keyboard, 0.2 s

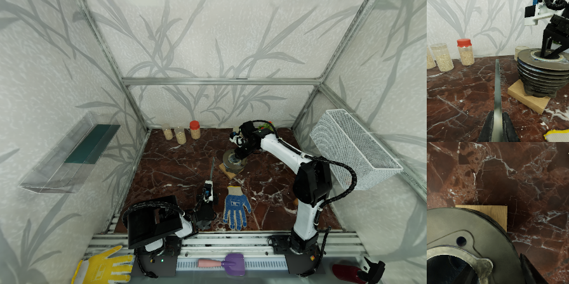R 149 672 464, -24 94 25, 77 3 64, 43. L -17 674 291, 13 9 99, 99 1 -13, 8. Camera 798, 0 77 64, 100 0 0

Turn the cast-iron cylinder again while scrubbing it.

R> d3 s1 e5 x43 L> x8
